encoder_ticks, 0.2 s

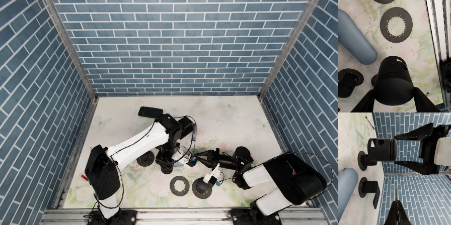R joints 24 90 11 78 -54 -91, 220 -63 159, 22 97 -1, 2 1 100, 2. L joints -50 101 94 -86 1 63, 193 67 171, -6 4 -100, -92 40 7, 56. Camera -130 62 889, 64 0 -77, -1 -100 0
2319,3069,2171,2932,1436,1018,2,1474,3202,3113,1068,2063,2766,56

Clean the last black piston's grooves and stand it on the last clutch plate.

2293,3171,2262,2939,1195,1005,0,1422,3149,3059,1108,2042,3159,15
